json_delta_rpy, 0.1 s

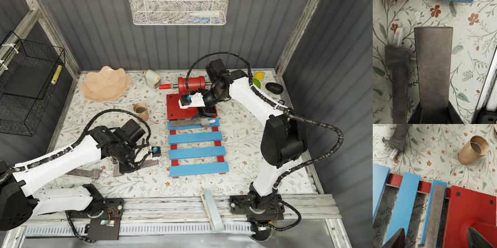R 323 -65 187, 5 65 -76, 93 24 27, 61. L 138 148 99, 7 -18 -98, -99 -16 -4, 24. Camera -177 -38 863, 54 -1 -84, -2 -100 -1

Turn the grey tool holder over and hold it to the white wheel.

{"right": {"position": {"x": -0.8, "y": 1.4, "z": 2.4}, "rotation": {"roll": 1.6, "pitch": -0.3, "yaw": 0.9}, "grip": 0.64}, "left": {"position": {"x": 7.2, "y": -0.2, "z": 8.4}, "rotation": {"roll": -1.4, "pitch": -0.9, "yaw": 0.2}, "grip": 0.00}}
